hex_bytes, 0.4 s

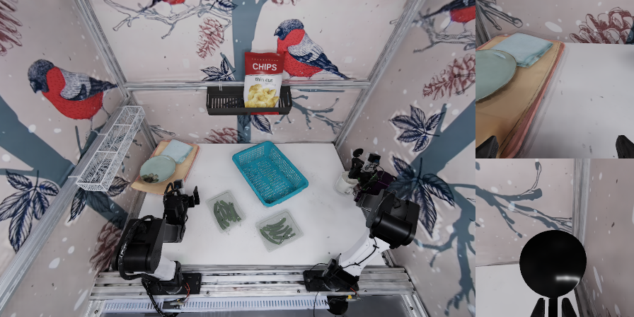R 561 714 578, 4 5 100, 100 6 -4, 11. L -251 802 474, -5 28 96, 100 0 5, 97. Camera 898, 0 77 64, 100 0 0

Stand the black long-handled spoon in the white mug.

63C80A769802801809ECE800800800800800800000
